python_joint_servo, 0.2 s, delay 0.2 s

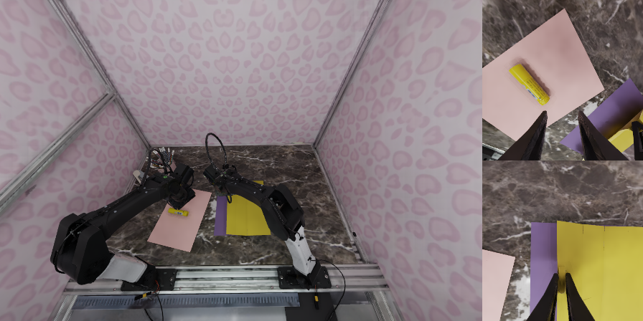R joints 46 123 98 -49 20 42, 367 3 64, 42 -3 -91, 3 -100 5, 8. L joints -25 89 65 -54 -8 -67, 295 196 96, 23 3 -97, 68 -72 14, 44. Camera -47 -60 802, 64 0 -77, -1 -100 0
right.servo_j([0.803, 2.138, 1.706, -0.853, 0.354, 0.727])
right.gripper.move(0.008)
left.servo_j([-0.432, 1.550, 1.131, -0.940, -0.138, -1.175])
left.gripper.move(0.044)

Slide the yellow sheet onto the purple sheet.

right.servo_j([0.872, 2.321, 1.941, -0.961, 0.385, 0.827])
right.gripper.move(0.001)
left.servo_j([-0.257, 1.579, 1.173, -1.063, 0.038, -1.238])
